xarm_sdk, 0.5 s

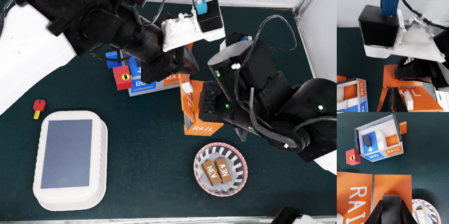R 256 -134 248, 58 17 -79, 0 -98 -20, 22. L 280 -88 314, -1 -78 -63, -100 1 -1, 0. Camera 1 2 714, 43 -10 -90, -5 -99 9
right.set_servo_cartesian([255.6, -134.4, 248.1, -165.6, -34.9, -8.1])
right.set_gripper_position(210)
left.set_servo_cartesian([280.2, -88.2, 313.8, -179.5, -51.0, -91.1])
left.set_gripper_position(0)

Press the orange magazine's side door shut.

right.set_servo_cartesian([255.3, -134.7, 247.3, -165.8, -34.8, -8.1])
right.set_gripper_position(0)
left.set_servo_cartesian([280.0, -54.5, 254.2, -179.6, -51.6, -90.4])
